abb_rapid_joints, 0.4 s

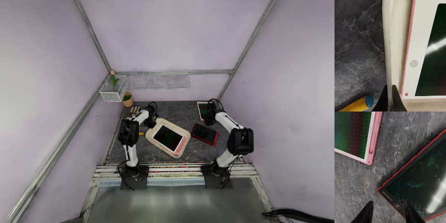R joints 2 97 74 -49 6 78, 374 -303 113, 29 -8 -95, -93 -23 -27, 45. L joints -14 112 83 -60 2 18, 353 207 59, -1 -5 -100, -54 -84 5, 3. Camera -110 62 879, 63 -1 -78, -1 -100 0
T_ROB_R: MoveAbsJ [2.4,96.8,73.7,-49.2,5.6,78.1], vmax, fine, tool0;
T_ROB_R: g_MoveTo 44.5;
T_ROB_L: MoveAbsJ [-14.5,111.8,83.0,-60.1,1.5,18.3], vmax, fine, tool0;
T_ROB_L: g_MoveTo 2.5;

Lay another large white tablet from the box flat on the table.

T_ROB_R: MoveAbsJ [12.3,90.2,72.8,-53.6,8.4,77.9], vmax, fine, tool0;
T_ROB_R: g_MoveTo 45.3;
T_ROB_L: MoveAbsJ [-15.0,114.7,81.3,-61.1,2.0,18.6], vmax, fine, tool0;
T_ROB_L: g_MoveTo 0.0;
